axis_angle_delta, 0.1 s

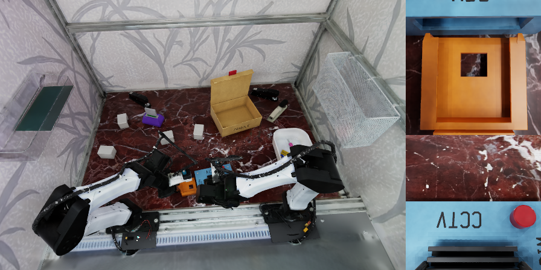R 142 -30 50, 69 11 -71, 16 -99 0, 64. L 123 134 23, 4 -48 -88, -99 -14 3, 22. Camera -199 32 872, 57 -2 -82, -6 -100 -2

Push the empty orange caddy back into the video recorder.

right gripper: 2.2
left position: 0.3 -0.3 0.5; rotation: -0.58 -0.82 0.01 0.8; gripper: 0.0
